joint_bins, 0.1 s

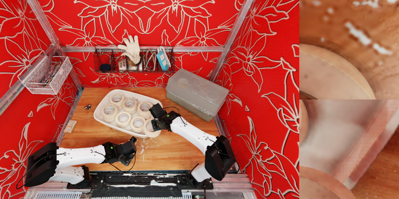R joints 39 86 67 -46 11 20, 293 -108 136, 44 10 -89, 28 -96 3, 26. L joints -65 78 37 -32 -11 -30, 135 83 27, 30 -17 -94, -56 -83 -3, 49. Camera -133 -54 880, 65 0 -76, 0 -100 0

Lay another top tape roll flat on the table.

116 108 112 127 121 117 32 131 126 141 113 131 135 144
